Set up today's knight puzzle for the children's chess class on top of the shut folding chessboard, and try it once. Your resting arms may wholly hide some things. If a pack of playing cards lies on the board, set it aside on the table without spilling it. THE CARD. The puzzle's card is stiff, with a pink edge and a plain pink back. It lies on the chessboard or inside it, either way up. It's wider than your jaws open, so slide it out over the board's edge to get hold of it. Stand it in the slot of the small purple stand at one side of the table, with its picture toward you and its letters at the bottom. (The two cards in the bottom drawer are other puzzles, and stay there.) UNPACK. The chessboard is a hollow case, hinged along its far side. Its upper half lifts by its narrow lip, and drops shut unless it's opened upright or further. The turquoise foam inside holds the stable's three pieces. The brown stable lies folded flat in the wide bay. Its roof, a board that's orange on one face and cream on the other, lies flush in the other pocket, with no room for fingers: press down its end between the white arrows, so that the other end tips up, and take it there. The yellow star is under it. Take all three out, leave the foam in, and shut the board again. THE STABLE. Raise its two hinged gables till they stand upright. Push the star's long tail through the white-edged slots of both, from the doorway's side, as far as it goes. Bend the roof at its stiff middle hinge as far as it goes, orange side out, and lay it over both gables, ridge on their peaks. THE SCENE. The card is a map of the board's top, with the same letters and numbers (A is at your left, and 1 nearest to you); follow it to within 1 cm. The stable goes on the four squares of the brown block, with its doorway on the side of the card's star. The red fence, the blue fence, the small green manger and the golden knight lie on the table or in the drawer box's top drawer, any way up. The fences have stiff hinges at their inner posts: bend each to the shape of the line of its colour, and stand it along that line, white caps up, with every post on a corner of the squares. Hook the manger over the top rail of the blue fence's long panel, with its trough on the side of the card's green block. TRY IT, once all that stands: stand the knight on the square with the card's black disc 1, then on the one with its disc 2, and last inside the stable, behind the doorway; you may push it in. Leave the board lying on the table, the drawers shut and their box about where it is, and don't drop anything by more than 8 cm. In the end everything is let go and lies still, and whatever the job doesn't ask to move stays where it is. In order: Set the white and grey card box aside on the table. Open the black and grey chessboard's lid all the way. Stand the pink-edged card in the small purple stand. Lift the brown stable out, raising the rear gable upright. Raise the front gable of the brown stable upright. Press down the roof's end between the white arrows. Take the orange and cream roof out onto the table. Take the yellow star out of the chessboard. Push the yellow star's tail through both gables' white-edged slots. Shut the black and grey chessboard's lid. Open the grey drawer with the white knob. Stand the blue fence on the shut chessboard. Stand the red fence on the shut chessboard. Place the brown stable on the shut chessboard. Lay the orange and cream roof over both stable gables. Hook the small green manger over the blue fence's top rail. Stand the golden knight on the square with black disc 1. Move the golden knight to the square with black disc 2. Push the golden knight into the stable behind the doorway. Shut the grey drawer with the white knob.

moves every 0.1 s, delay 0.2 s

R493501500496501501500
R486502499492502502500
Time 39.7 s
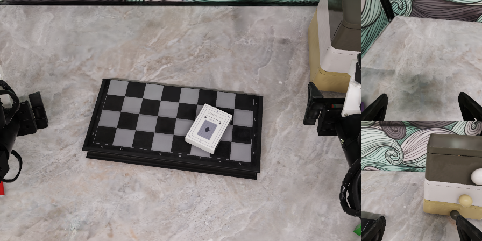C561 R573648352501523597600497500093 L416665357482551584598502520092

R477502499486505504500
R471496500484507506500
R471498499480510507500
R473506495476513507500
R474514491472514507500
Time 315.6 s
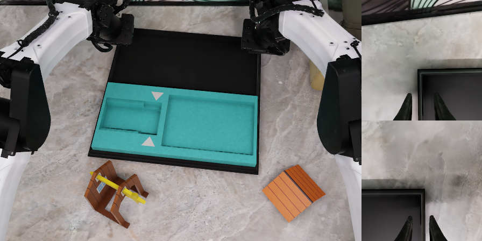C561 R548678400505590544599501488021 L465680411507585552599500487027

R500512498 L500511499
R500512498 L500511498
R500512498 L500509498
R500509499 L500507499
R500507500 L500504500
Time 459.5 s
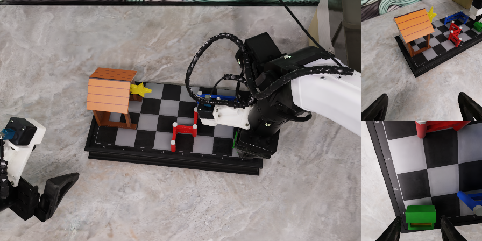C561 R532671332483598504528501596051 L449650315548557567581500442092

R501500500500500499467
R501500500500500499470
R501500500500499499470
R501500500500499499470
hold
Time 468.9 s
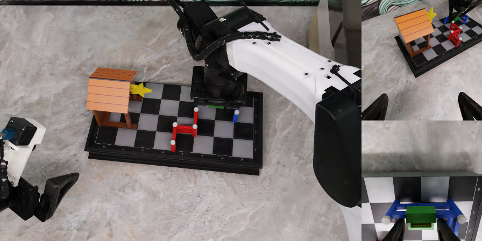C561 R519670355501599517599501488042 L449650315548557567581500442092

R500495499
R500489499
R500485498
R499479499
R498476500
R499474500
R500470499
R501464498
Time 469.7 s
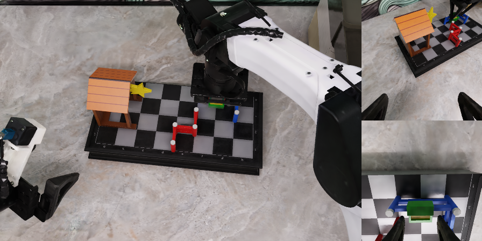C561 R519666355502599517599500488042 L449650315548557567581500442092

R500465499
R501470497
R502479495
R502485495
R501487497
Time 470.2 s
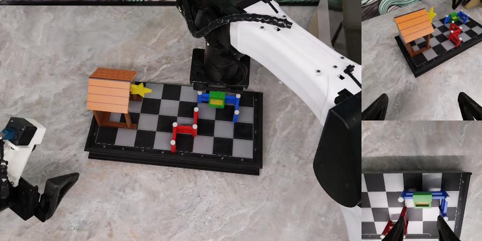C561 R519657355501599517599501488042 L449650315548557567581500442092

R501489499
R500490500
R500490500
R499490500
R499491501
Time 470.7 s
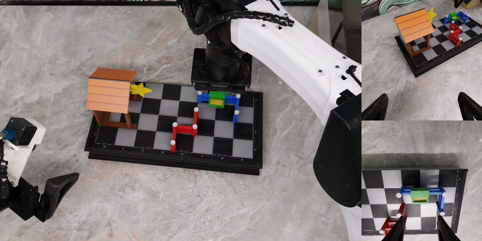C561 R520656355502599516599500488042 L449650315548557567581500442092

R500493500
R500496500
R500498499
R500498500
R500498500
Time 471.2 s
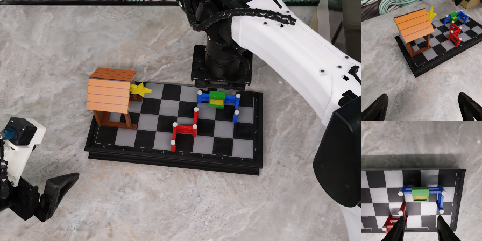C561 R519655355502599516599500488042 L449650315548557567581500442092

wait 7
R494496499500499502493
R488493497499499504493
R478489496497499508483
R469488493494498511486
R464495490492498511483
R464508487489498510490
R467520485487498508491
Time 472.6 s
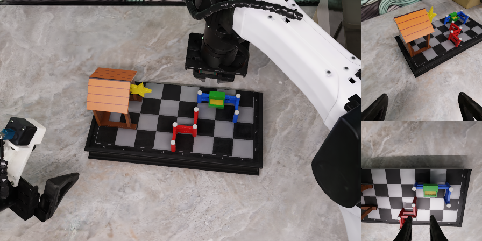C561 R512645356490598519599512489018 L449650315548557567581500442092

R468522486487498508495
R467521488489498509495
R466519489490498509500
R468518491492499507496
R470518495494499505500
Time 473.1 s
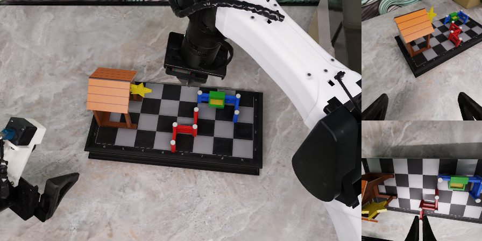C561 R502648352479597509597522488002 L449650315548557567581500442092

R476519496495499503500
R481519497495499501500
R486518497495499500500
R489517498496499499500
R493517496496499499500
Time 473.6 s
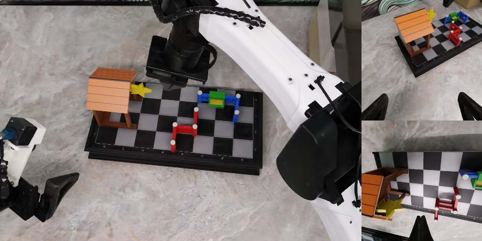C561 R494649352473596507595528488000 L449650315548557567581500442092

R495517496496499498500
R495516497496499499500
R495517497496499499500
R495517497496499499500
R496515497497499499500
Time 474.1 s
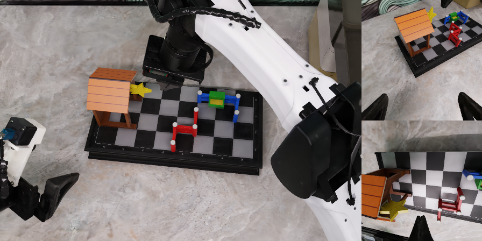C561 R493650352473596506595528488000 L449650315548557567581500442092

R497510498
R498504499
R499502501
R500502501
hold
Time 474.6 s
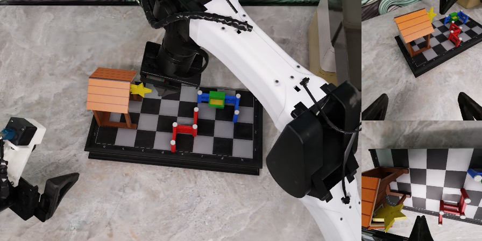C561 R492653351474596504596527488000 L449650315548557567581500442092

hold
hold
hold
hold
R497499500
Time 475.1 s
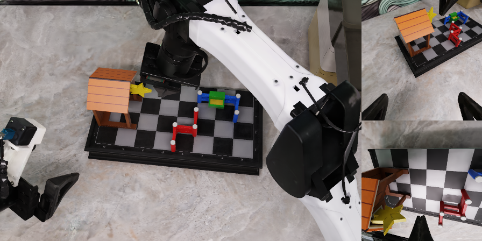C561 R492654351474596503596527488000 L449650315548557567581500442092

R494499500
R492499501
R493498499
R496497497
R498496497
R499496498
R499496498
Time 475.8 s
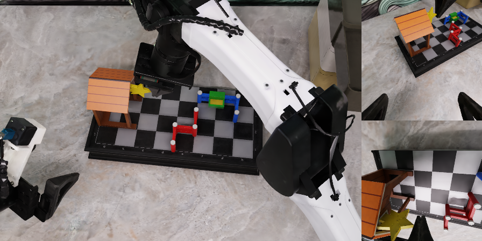C561 R489654352473596504595527488000 L449650315548557567581500442092

R501498496
R500497497
R501497498
R501497498
R501497498
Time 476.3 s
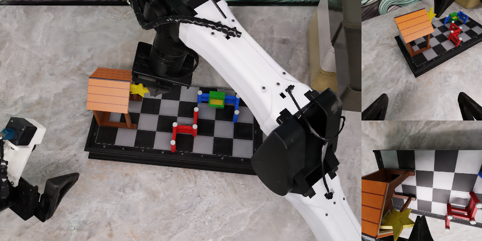C561 R488654352473596504595527488000 L449650315548557567581500442092

R501497498
R501497499
R501498500
hold
hold
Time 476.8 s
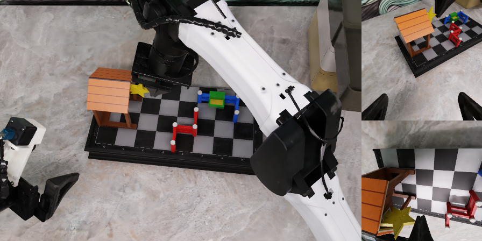C561 R488653352473596503596527488000 L449650315548557567581500442092

hold
hold
R506500501
R513499501
R518495501
R517479503504500503500
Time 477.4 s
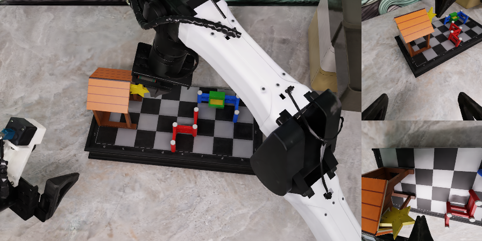C561 R489658350476597500596523487000 L449650315548557567581500442092

R520456508509500507500
R523445507510499507500
R526440505510498507500
R527441503509498506500
R541442501510493504514
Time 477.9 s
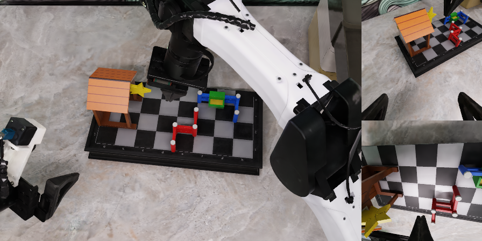C561 R497651351475597502596525486000 L449650315548557567581500442092

R554441500513489502507
R568443501517484502506
R575448502521482502500
R576456505523479502507
R572462509525477502506
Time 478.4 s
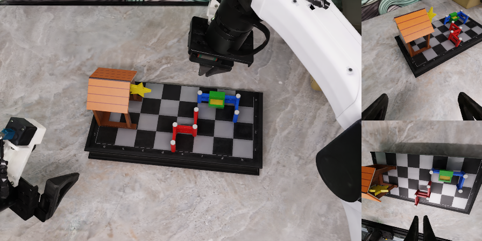C561 R518634351473596511596527498007 L449650315548557567581500442092

R569467511526475502508
R568471510527474502505
R568473509527473502508
R568473509528472502505
R567475508529471502508
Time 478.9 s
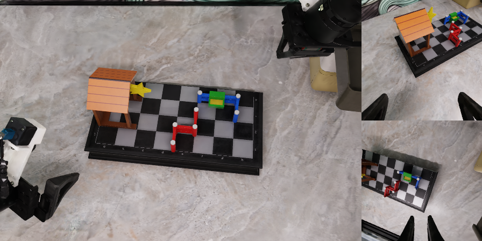C561 R551626353469591526594525523019 L449650315548557567581500442092

R566479506529471501505
R564483504529470501508
R562485504529470500505
R553491504527472501506
R545499505524474501500
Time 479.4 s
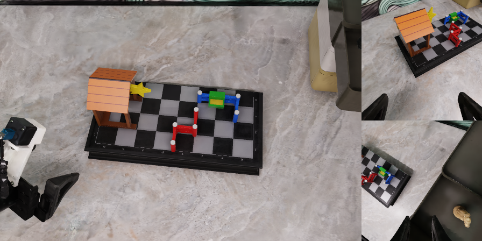C561 R583622355461582542585515550030 L449650315548557567581500442092

R529504504519478501500
R517504502516481502500
R505500501513486502500
R501498500510490502500
R497495500508494502500
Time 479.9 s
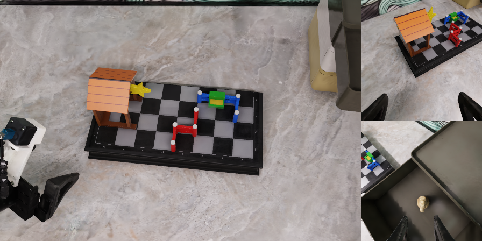C561 R599627356452575546573505568033 L449650315548557567581500442092

R497496500506496503500
R497496499504498503500
R497496499504498503500
R498497499503499503500
R498497499503499504500
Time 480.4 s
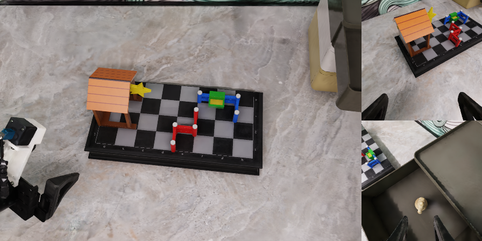C561 R599626356451573547570501572033 L449650315548557567581500442092

R498496498503499503500
R498496499502499502500
R498495499
R498495499
R499496499
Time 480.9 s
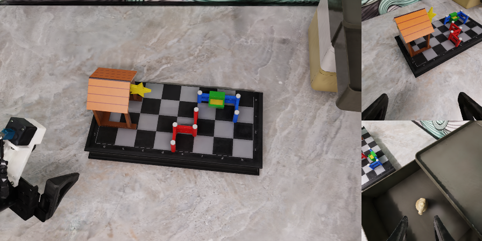C561 R599627356448571548569502573033 L449650315548557567581500442092

R500496499
R500497499
R497502501501504499500
R495507504501507499500
R494513506501511499500
R495516512501514498500
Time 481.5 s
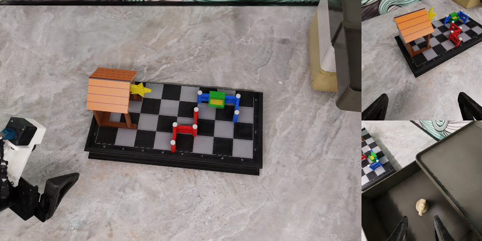C561 R598628355448570549570503571033 L449650315548557567581500442092

R497516515501513498500
R501515516501512497500
R504511516502510497500
R504510513502507496500
R502508511502505496500
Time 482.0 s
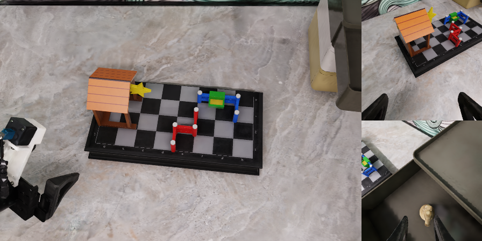C561 R595634358453570554578504563033 L449650315548557567581500442092

R501508510501503496500
R501507508501503497500
R501506507501502497500
R502506505500502497500
R502504504500502497500
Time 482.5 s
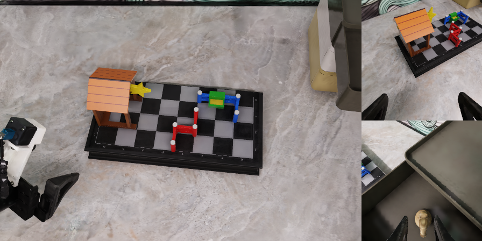C561 R595636360455569556579503561033 L449650315548557567581500442092

R502504504500502497500
R502504503499502497500
R502505503499502497500
R501504502
R501503501
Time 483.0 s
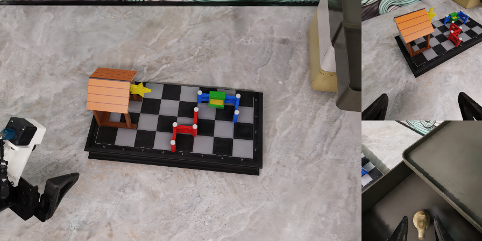C561 R595636361456570556580501560033 L449650315548557567581500442092

R501502501
hold
hold
hold
hold
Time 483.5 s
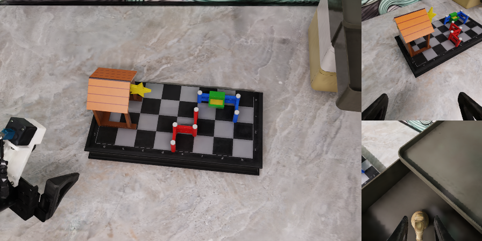C561 R595637361458571557581500559033 L449650315548557567581500442092

R500500500500500501467
R500499500500500501467
R500500499500500501486
R500500499500500501490
R499500500500500501490
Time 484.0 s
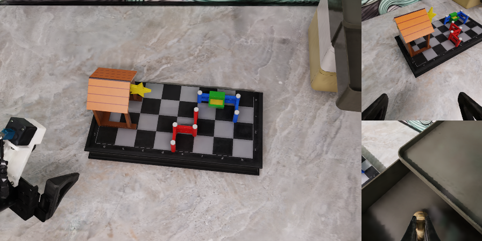C561 R595637361458571557581500559011 L449650315548557567581500442092

R499499500500500501490
R500499500
R499499499
R499500500
R499499500
R500494499
R500489499
R500480497
R501470496
R502462494
R502460491
R500467490
